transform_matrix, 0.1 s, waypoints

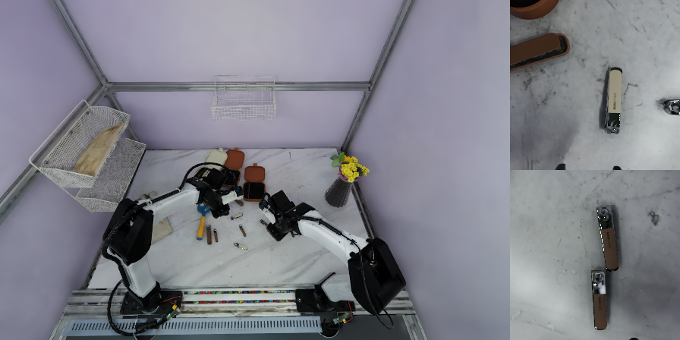R 236 -142 70, 24 20 -95, 67 -75 1, 27. L 327 65 61, 14 -30 -94, -90 -44 0, 27. Camera -119 -56 883, 63 -1 -78, -1 -100 0
right matrix: 0.706 0.667 0.239 0.236 0.635 -0.745 0.203 -0.142 0.313 0.008 -0.950 0.070; gripper: 0.027
left matrix: 0.417 -0.898 0.141 0.327 -0.847 -0.440 -0.298 0.065 0.329 0.005 -0.944 0.061; gripper: 0.027

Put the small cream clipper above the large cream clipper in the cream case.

right matrix: 0.700 0.679 0.221 0.221 0.649 -0.734 0.199 -0.151 0.297 0.005 -0.955 0.062; gripper: 0.028
left matrix: 0.381 -0.915 0.133 0.316 -0.854 -0.403 -0.328 0.058 0.354 0.012 -0.935 0.065; gripper: 0.028
